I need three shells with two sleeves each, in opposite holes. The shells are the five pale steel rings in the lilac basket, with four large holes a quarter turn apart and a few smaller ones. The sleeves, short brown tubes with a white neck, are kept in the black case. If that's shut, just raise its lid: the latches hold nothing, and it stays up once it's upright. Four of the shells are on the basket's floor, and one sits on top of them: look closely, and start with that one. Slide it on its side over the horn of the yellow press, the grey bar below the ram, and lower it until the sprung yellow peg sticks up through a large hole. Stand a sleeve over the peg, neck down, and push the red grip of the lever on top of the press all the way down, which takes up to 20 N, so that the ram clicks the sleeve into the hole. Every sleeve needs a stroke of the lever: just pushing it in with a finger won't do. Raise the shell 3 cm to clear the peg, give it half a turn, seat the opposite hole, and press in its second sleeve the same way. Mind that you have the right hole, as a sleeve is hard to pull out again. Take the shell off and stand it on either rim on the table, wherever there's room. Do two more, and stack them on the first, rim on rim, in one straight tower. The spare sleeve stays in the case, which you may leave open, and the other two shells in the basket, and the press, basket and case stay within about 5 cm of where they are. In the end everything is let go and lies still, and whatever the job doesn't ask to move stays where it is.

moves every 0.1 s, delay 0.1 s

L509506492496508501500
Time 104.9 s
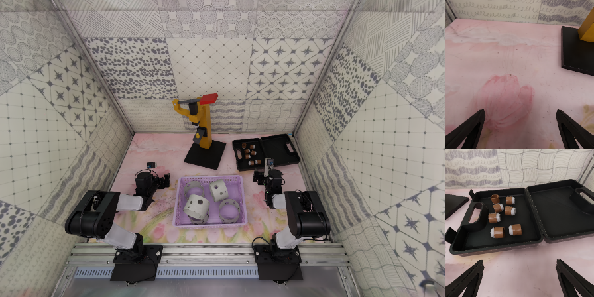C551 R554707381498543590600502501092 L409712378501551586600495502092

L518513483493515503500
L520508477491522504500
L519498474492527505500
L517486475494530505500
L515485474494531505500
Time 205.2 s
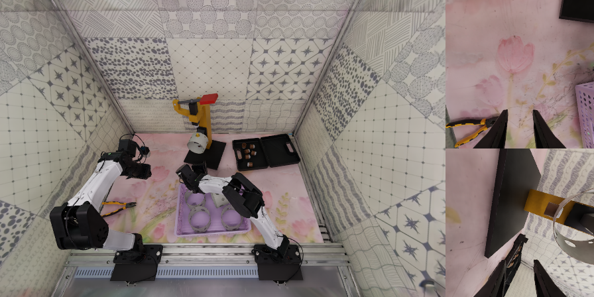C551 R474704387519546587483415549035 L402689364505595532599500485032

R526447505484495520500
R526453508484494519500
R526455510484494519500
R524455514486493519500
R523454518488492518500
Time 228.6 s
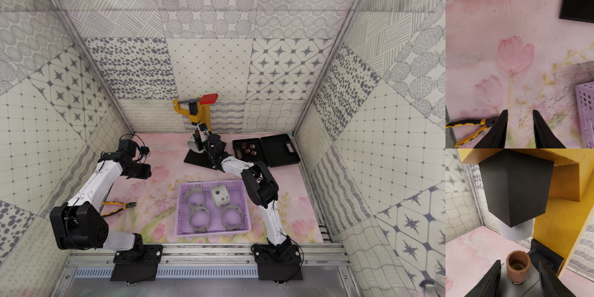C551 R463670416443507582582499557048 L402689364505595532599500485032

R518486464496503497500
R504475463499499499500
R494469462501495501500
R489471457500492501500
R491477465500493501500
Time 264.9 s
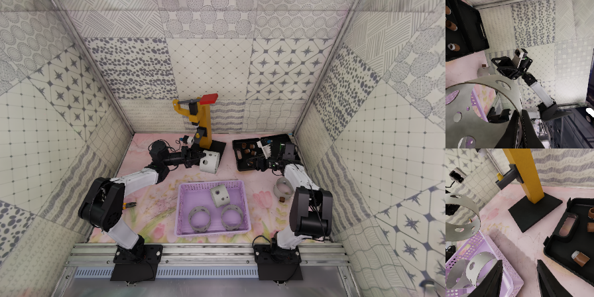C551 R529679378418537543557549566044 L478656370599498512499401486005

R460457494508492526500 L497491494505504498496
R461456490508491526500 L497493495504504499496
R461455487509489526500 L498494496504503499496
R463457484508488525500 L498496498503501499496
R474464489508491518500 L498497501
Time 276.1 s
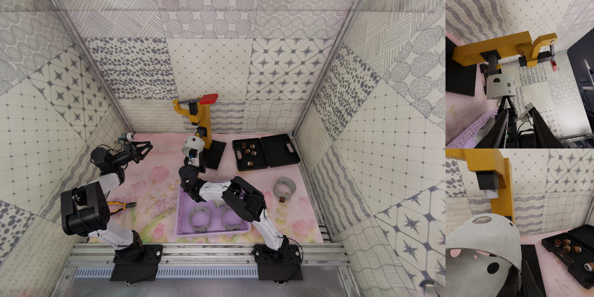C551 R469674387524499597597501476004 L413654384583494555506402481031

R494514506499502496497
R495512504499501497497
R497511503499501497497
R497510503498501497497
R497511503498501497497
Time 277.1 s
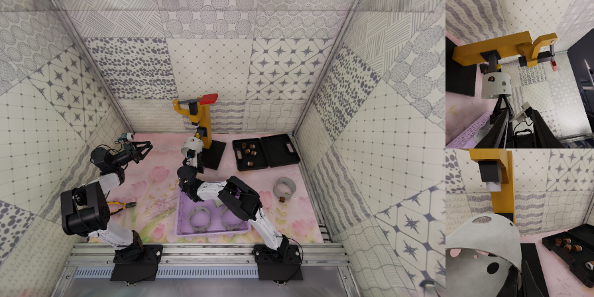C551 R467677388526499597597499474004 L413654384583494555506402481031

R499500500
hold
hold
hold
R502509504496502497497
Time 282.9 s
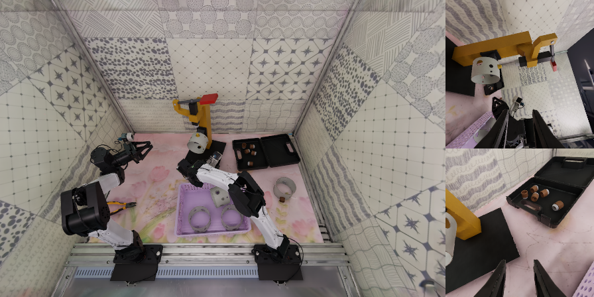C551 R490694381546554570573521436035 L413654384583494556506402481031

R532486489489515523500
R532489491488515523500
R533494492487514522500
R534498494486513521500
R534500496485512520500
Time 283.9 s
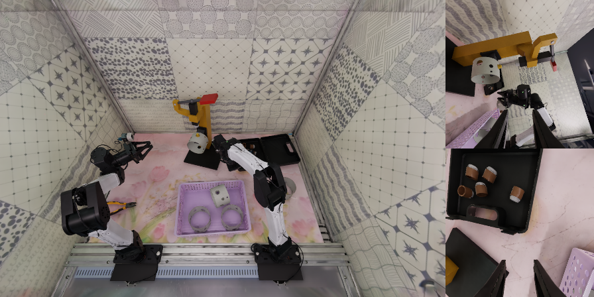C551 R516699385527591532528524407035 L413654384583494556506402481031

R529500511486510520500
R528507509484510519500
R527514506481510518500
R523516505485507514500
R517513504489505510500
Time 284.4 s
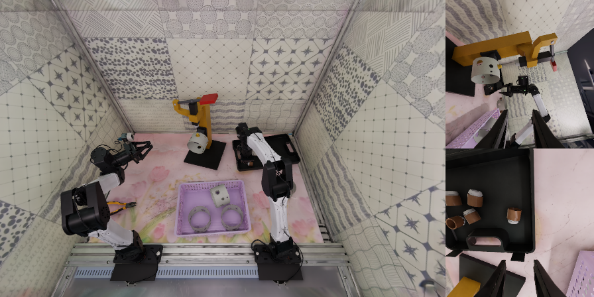C551 R532702396505599514501514401035 L413654384583494556506402481031

R512509501493502507500
R508505502495501504500
R507504502497501503500
R507503502497501502500
R509503501497501501500
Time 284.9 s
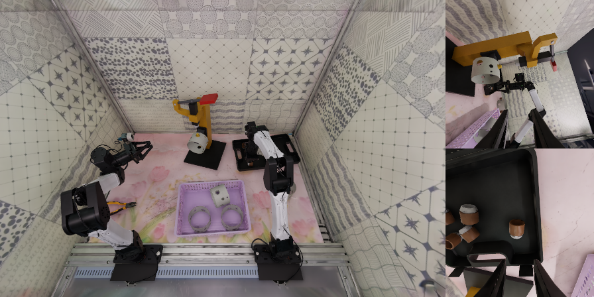C551 R536706398498600509495509401035 L413654384583494556506402481031

R508502502
R507502501498500500500
R505500499
R505500499
R506500501
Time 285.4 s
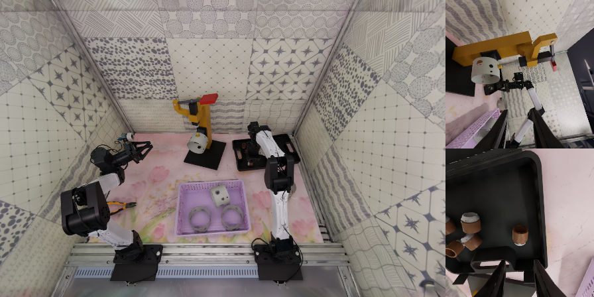C551 R538707400497600509493509401035 L413654384583494556506402481031

R505500500
R504500499
R503499497
R502498497
R502498497
R502498497
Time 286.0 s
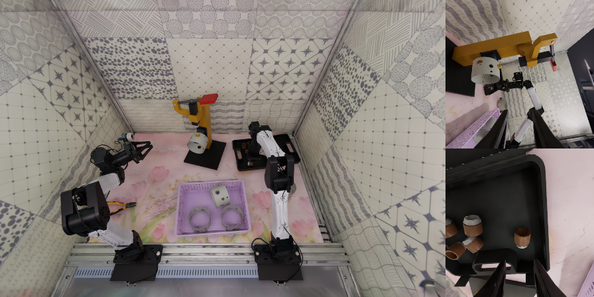C551 R539708401496600509493509401035 L413654384583494556506402481032

R502498497
R502499497
R502500497
R502501497
R501501499
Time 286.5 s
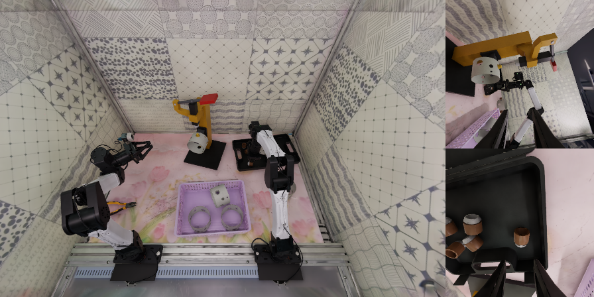C551 R539707400497600508495507400035 L413654384583494556506402481032

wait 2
R502503498498502500500
R502506496496504500500
R504513499495506501500
R505518503495507501500
R504520507498506501500
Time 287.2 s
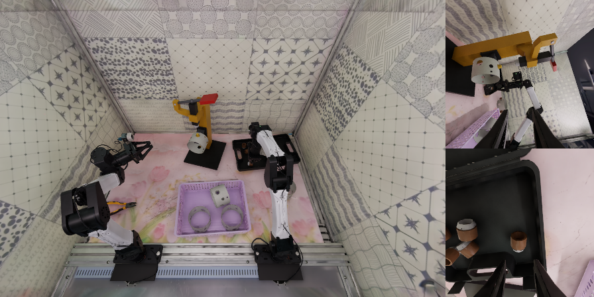C551 R540710400497600504493504400035 L413654384583494556506402481032

R502519509500505501500
R499512508502503502500
R498511506502503502500
R498512502501502501500
R498514498499502501500
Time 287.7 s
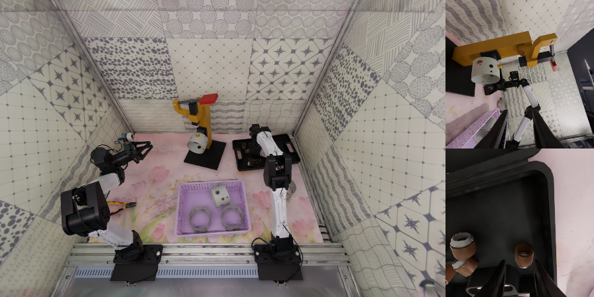C551 R542715402498600503490503401035 L413654384583494556506402481032

R498514497
R498513498499502501500
R498514497
R498513497499502501500
R498511498
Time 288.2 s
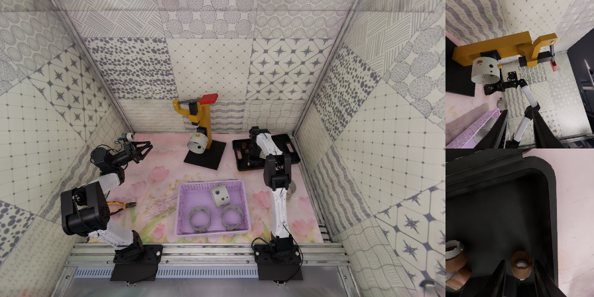C551 R542720400498600501490500401035 L413654384583494556506402481032

R498506500
R498505501
R498505500
R498505499
R498504500
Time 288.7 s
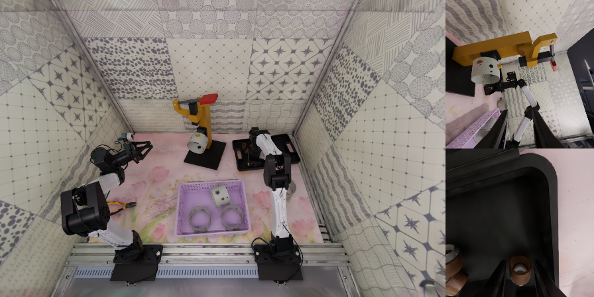C551 R542720400498600501490501401035 L413654384583494556506402481032

R498504499
R498503499
R498502499
hold
hold
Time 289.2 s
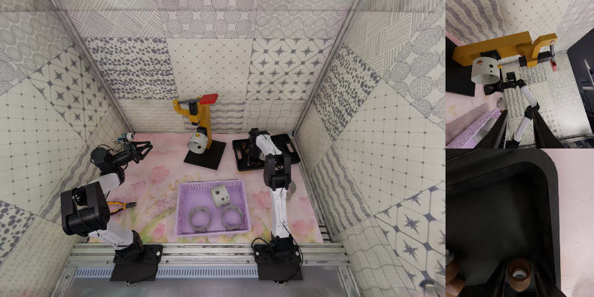C551 R542721400497600501488500401035 L413654384583494556506402481032

hold
hold
hold
R500499500500500500465
R500499500500500500465
R500499500500500500475
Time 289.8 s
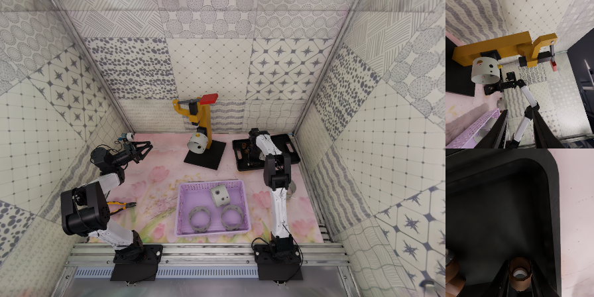C551 R541721400497600501488500401026 L413654384583494556506402481032

R500499500500500500475
R500499500500500500475
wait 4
R500491501502500500490
R500484502503500500490
R499468508511498499490
R498452514518495497490
R491444515524491494490
R487441517528487491490
R477450511527483489490
R472461507525481488490
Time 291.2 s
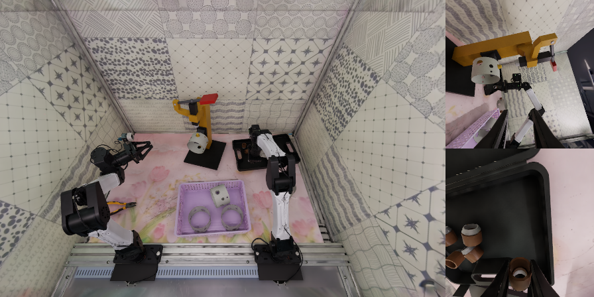C551 R539709401501598518497519402026 L413654384583494556506402481032

R472467506524481487490
R474467507524481487490
R474462509526482487490
R474459509527482487490
R473458509528482488490
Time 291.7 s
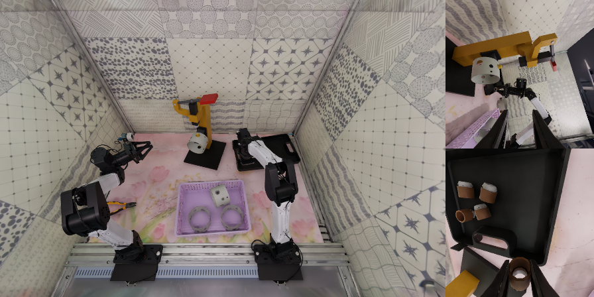C551 R528705397507593535521533408026 L413654384583494556506402481032

R473457509528482488490
R472457510528482488490
R471456510528482488490
R470456510528482488490
R470455509528482489490
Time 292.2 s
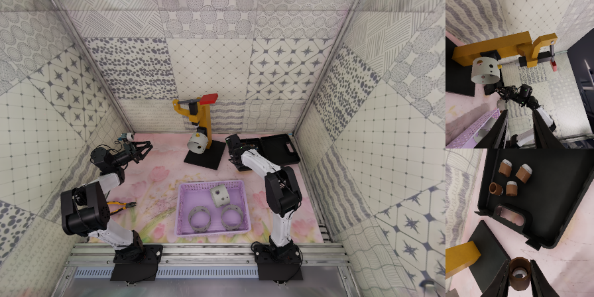C551 R516698395507582557547548425026 L413654384583494556506402481032

R469454509528482489490
R468452509529482490490
R467451509529482490490
R466450508529482490490
R465449508529482491490
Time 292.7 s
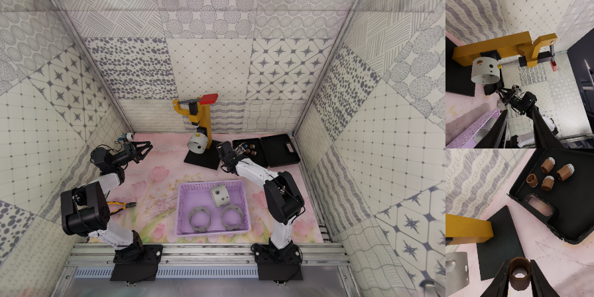C551 R504692394501567574569553451026 L413654384583494556506402481032

R465448508530482491490
R464447507530482492490
R464446506530482492490
R463445506529482493490
R463446505529482493490
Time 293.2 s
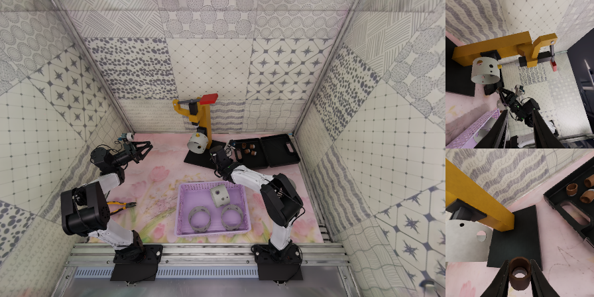C551 R491686394488550586585550483026 L413654384583494556506402481032

R462449505529481493490
R460454503528480492490
R458459502526480492490
R456464502525479491490
R455467501525479491490
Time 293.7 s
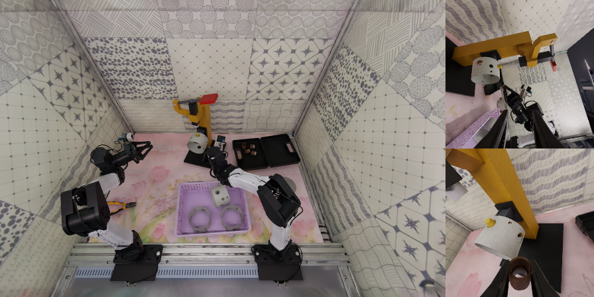C551 R479676396473531591591540514026 L413654384583494556506402481032

R454463502526479492490
R453457502527478493490
R452451502528478494490
R453450501528478495490
R454452499527477495490
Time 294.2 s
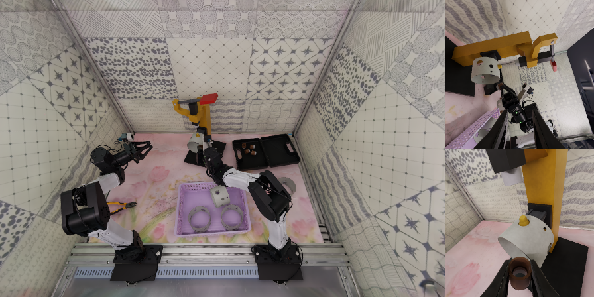C551 R466675397455520587589520542026 L413654384583494556506402481032

R457458500525478495490
R460462501524479495490
R470465507520486498490
R480468511516491501490
R488469513513495503490
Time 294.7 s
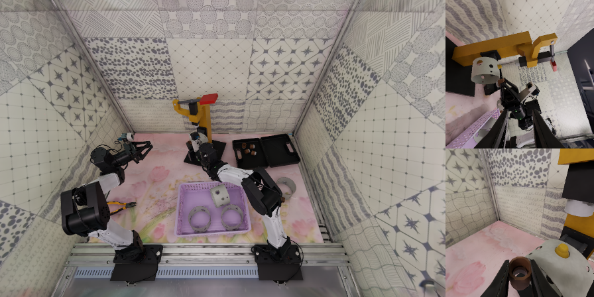C551 R452670400437511577577503563026 L413654384583494556506402481032

R493470514511497504490
R496472513509499505490
R497475511508499504490
R497478509507499504490
R497480509507499503490
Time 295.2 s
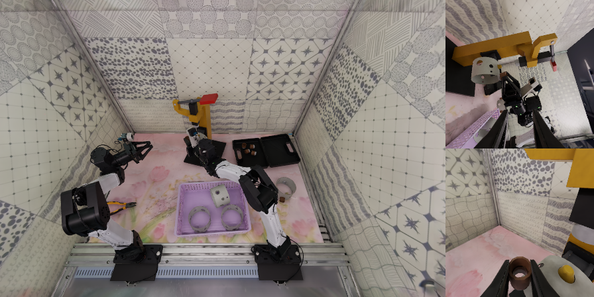C551 R449666404435507576576501565026 L413654384583494556506402481032

R497481510507499503490
R498481508506499503490
R499482505506499503490
R499481503506499503490
R499481502506499503490
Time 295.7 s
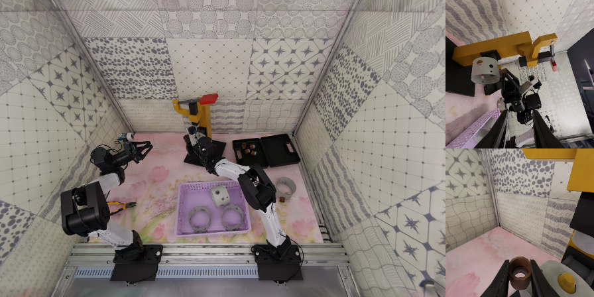C551 R449666407435506576576501565026 L413654384583494556506402481032

R499481502506499503490
R499481502507499504490
R500483502506500503490
R500486501505500503490
R500489500504500502490
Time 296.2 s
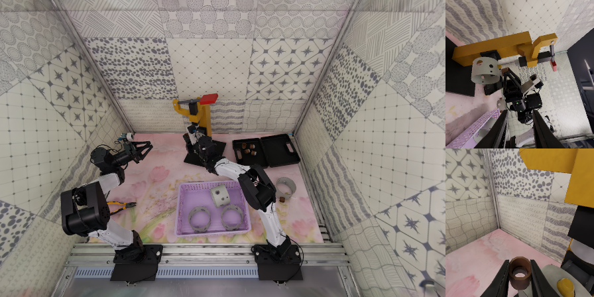C551 R449664407434504575575500566026 L413654384583494556506402481032

R500493500503500502490
R500496500
hold
hold
R500502500
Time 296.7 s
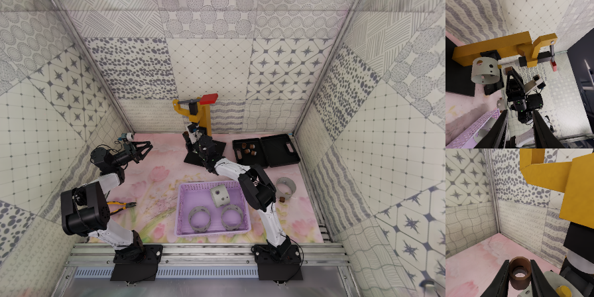C551 R448661407434499575575499566026 L413654384583494556506402481032

R500503500
R500503500
R500502500
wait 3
R503502504
R506502509499502500490
R513503518500504500490
R517503523500505500490
R518503522500505500490
R517502516500504500490
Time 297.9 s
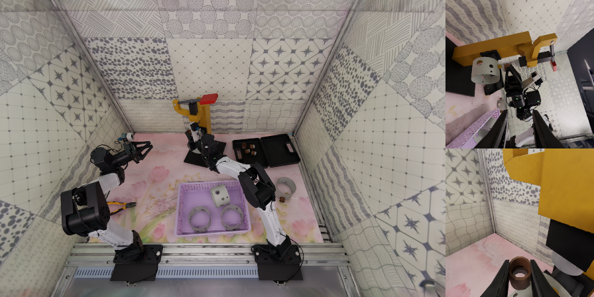C551 R452662413437499578578499563026 L413654384583494556506402481032

R514501509499503500490
R512500504
R510501502499502500490
R510502501
R511502500498502499490
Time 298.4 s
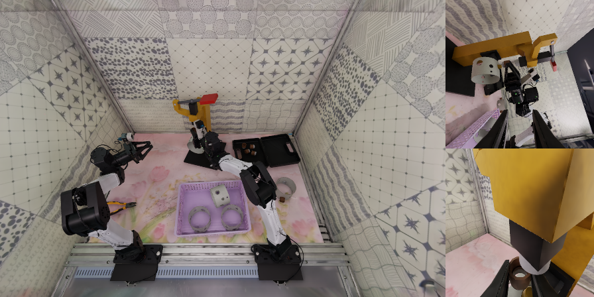C551 R458663417440500580580499560026 L413654384583494556506402481032

R511502500
R512500500
R510499499
R508498497
R504495495
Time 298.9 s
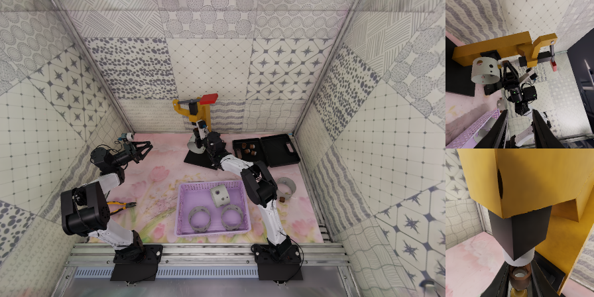C551 R461665419442502581581499558026 L413654384583494556506402481032

R503495494
R503495494
R503495494
R502493495
R502490496
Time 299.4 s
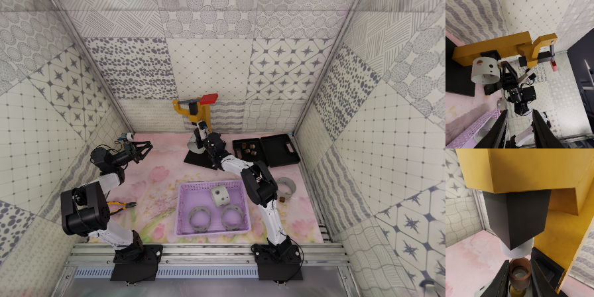C551 R461667418442503581581499558026 L413654384583494556506402481032

R501490497
R500496499
R500500500
hold
hold
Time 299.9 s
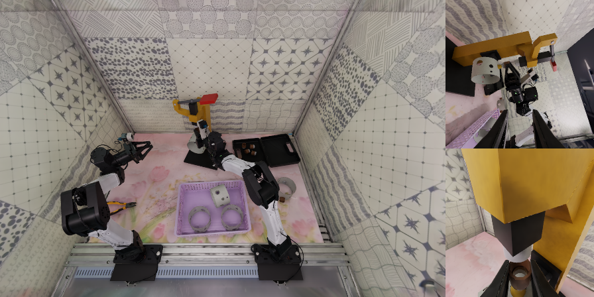C551 R462664417442502581581499558026 L413654384583494556506402481032

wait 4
R499500500500501500490
R499502500
R499505500499501499490
R499508500
R498511499498500499490
R498512499
R498512500
R499512500
R499511500
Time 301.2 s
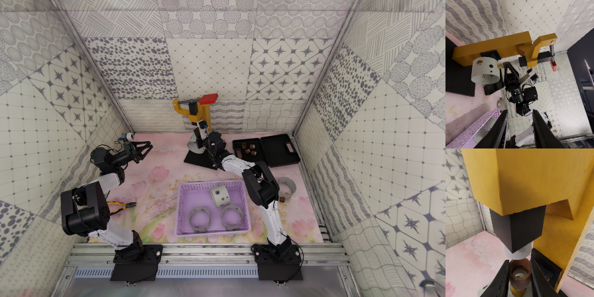C551 R462665417442503581581499558026 L413654384583494556506402481032

R499511501
R499510501
R499510501
R499510501
R499509501
R499508501
R499508501
R499508501
R499507501
R499507501
R499506501
R500505500
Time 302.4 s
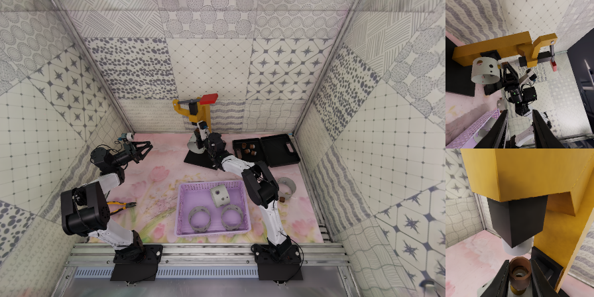C551 R462666417442503581581499558026 L413654384583494556506402481032

R500503500
hold
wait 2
R500500500500500499523
R500500500500500499523
R500500500500500499521
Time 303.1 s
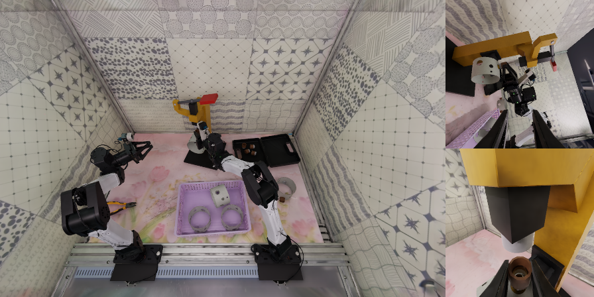C551 R461667417442504581581499558037 L413654384583494556506402481032

hold
hold
hold
R504499494499500499500
R508497487498500499500
R514494474497502498500
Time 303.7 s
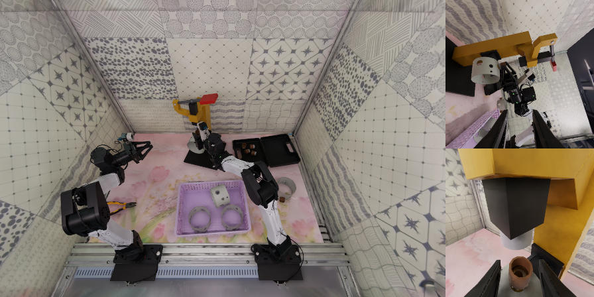C551 R462669417442505581581500558048 L413654384583494556506402481032

R519485464496504497500
R516480467497504498500
R503470466500500499500
R494463465502496501500
R489460460502493502500
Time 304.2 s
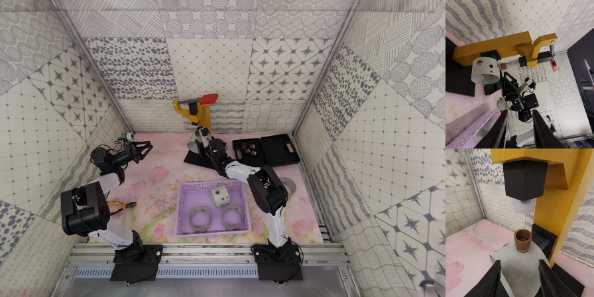C551 R466670406444514582582499557048 L413654384583494556506402481032

R491462468502494502500
R491449466504487505460
R490439461504481506460
R500428463504475508471
R511417468505472510493
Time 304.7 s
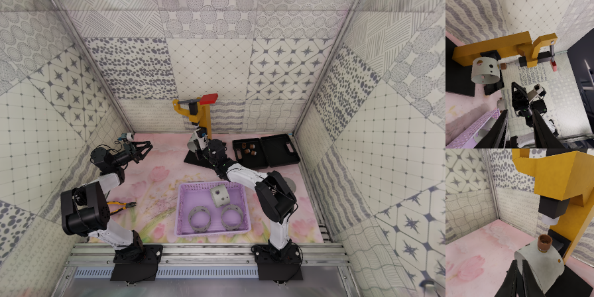C551 R461660394434513574575500567003 L413654384583494556506402481032

R511433478505478509500
R518430485505478510500
R517427481505475510500
R520417483505473512500
R518427483505479511500
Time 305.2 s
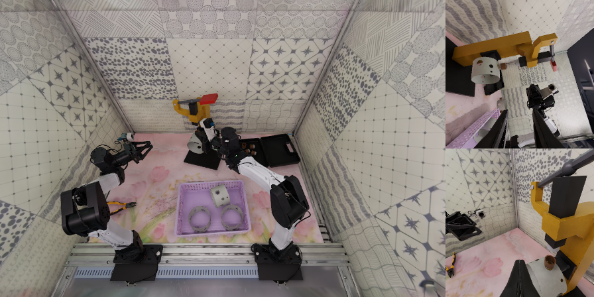C551 R466641390416504555555504584000 L413654384583494556506402481032

R519424483505479512500
R515426486503480510500
R515416493502480511500
R515421507503485509500
R513440517501488507500
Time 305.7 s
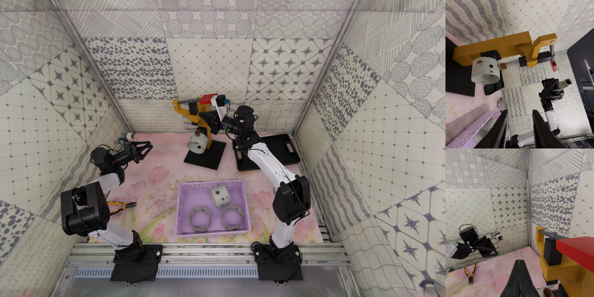C551 R474612391408487536536503593000 L413654384583494556506402481032

R510469527499492503500
R510489534497494500500
R509499526496497499500
R510509522500498496500
R512521528503503494500
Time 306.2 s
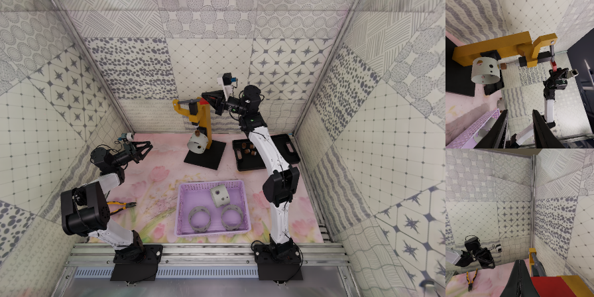C551 R476599401405482525525500597000 L413654384583494556506402481032

R513536529502505491500
R514551532499508489500
R514558534495511489500
R514570536490511488500
R513562537488512490500
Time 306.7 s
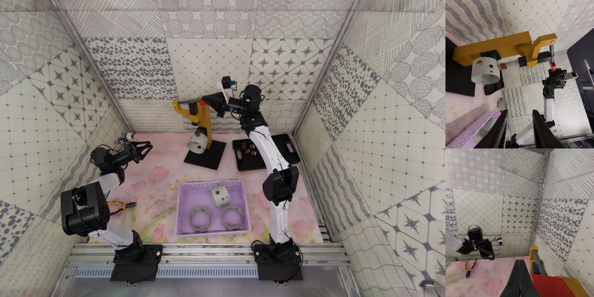C551 R476603399403486518520487597000 L413654384583494556506402481032

R513570538486512489500
R512563538485512491500
R512569539484513490500
R512574539486513489500
R500500500500500500500
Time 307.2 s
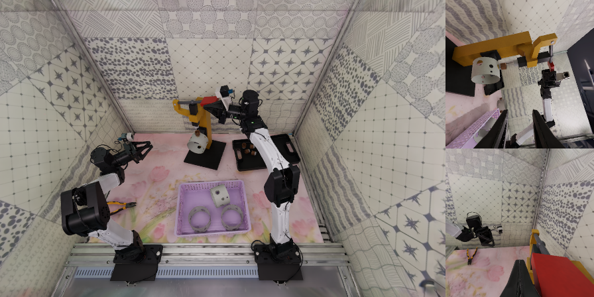C551 R477615400402494518518488598000 L413654384583494556506402481032

R500500500500500500500
R501494501
R502493500
R502493500
R502493500
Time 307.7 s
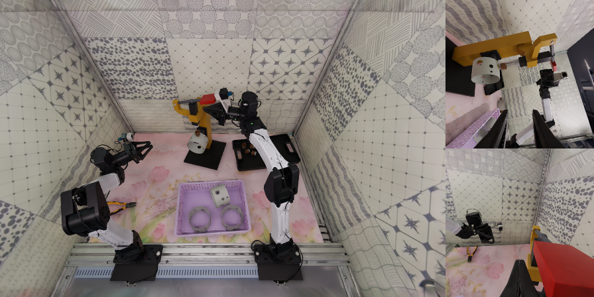C551 R476617401402496518518488598000 L413654384583494556506402481032

R504494501503499502500
R507495503507498503500
R511504514499501503500
R516514525490506503500
R515514523489506503500
R512499519485508504500
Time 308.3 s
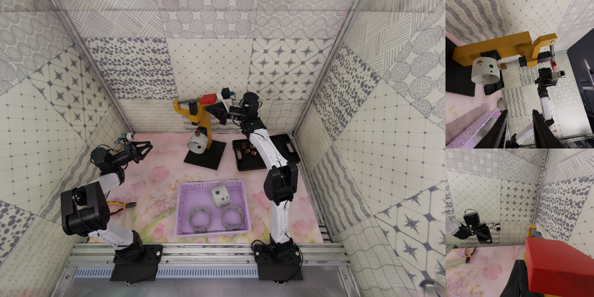C551 R479619404402494519520490598000 L413654384583494556506402481032

R509481513484510505500
R506451502492508511500
R505429493501506517500
R501432487505503515500
R499429484510502512500
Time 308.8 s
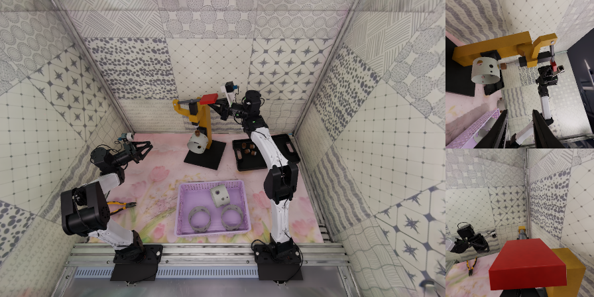C551 R481616409404492528527509596000 L413654384583494556506402481032

R499429482514502510500
R501428478516503510500
R502427474518503510500
R503427473520503510500
R503427473520503510500
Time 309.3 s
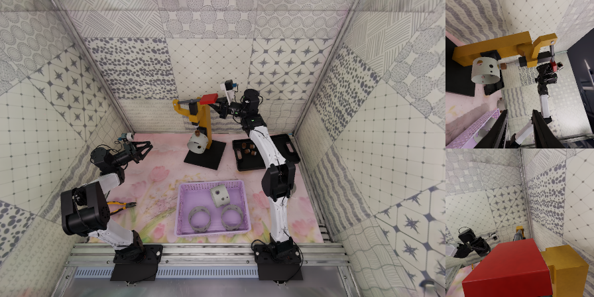C551 R480616412404492529527516595000 L413654384583494556506402481032

R503427473520503510500
R503427473520503509500
R503427473521503509500
R503427473521503509500
R503427473521503510500
R503427473521503510500
R503427473522503510500
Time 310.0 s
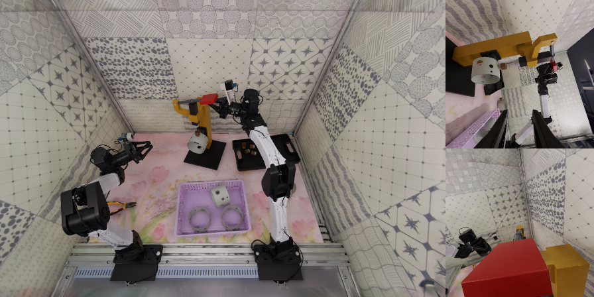C551 R480616412404493529527518595000 L413654384583494556506402481032

R503427473522503510500
R500500500500500500500
hold
R500498499
R500498499
R504494494503498501500
R509491490505497501500
R522493485504496501500
R535494481503496500500
R544490481502499500500
